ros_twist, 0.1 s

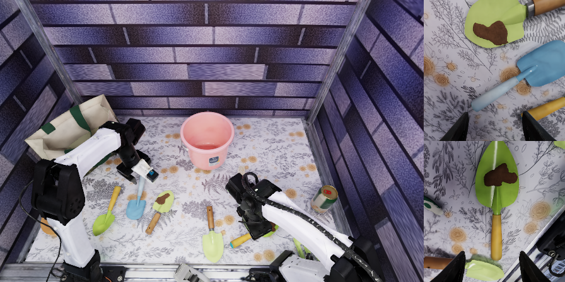R 141 -216 98, 7 -8 -99, -89 -46 -2, 60. L 327 197 100, -6 -10 -99, -82 57 -1, 60. Camera -142 -85 881, 64 1 -77, 1 -100 0

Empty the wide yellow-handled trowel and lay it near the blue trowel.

right_twist: {linear: {x: 0.000, y: 0.005, z: -0.006}, angular: {x: -0.02, y: 0.01, z: 0.01}}
right_gripper: {position: 0.060}
left_twist: {linear: {x: 0.034, y: 0.103, z: -0.025}, angular: {x: 0.02, y: -0.01, z: 0.24}}
left_gripper: {position: 0.060}
